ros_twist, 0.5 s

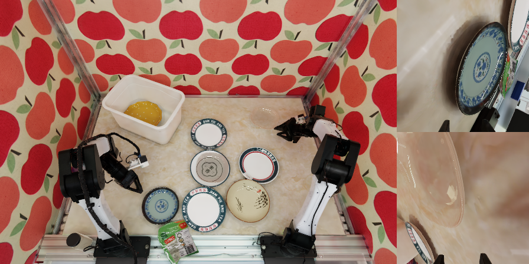R 490 -355 53, 42 56 -72, -51 -51 -69, 33. L 203 269 57, -43 -62 -66, -37 -55 75, 31. Camera -86 37 946, 54 -1 -84, 0 -100 1

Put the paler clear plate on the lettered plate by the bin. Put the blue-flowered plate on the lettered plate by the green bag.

right_twist: {linear: {x: 0.005, y: -0.009, z: -0.002}, angular: {x: 0.04, y: 0.01, z: -0.03}}
right_gripper: {position: 0.034}
left_twist: {linear: {x: -0.001, y: -0.002, z: 0.001}, angular: {x: -0.01, y: 0.00, z: 0.01}}
left_gripper: {position: 0.032}
